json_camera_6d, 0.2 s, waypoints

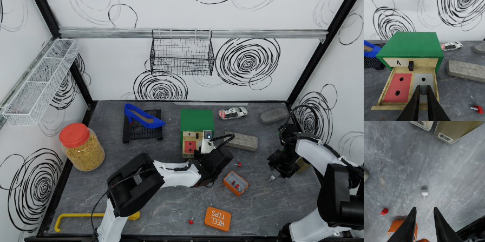R 395 212 860, 6 60 79, 59 62 -52, 34. L 98 108 879, 1 -43 90, 100 1 -1, 15. Camera 861, 1 -64 -76
{"right": {"position": [0.395, 0.212, 0.860], "rotation": [0.806, -0.498, 0.320, 0.589, 0.621, -0.517], "gripper": 0.034}, "left": {"position": [0.098, 0.108, 0.879], "rotation": [0.005, -0.905, -0.426, 1.000, 0.010, -0.009], "gripper": 0.015}}

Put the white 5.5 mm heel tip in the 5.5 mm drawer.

{"right": {"position": [0.395, 0.212, 0.860], "rotation": [0.806, -0.497, 0.321, 0.589, 0.621, -0.516], "gripper": 0.034}, "left": {"position": [0.098, 0.112, 0.883], "rotation": [0.008, -0.907, -0.421, 1.000, 0.010, -0.002], "gripper": 0.000}}
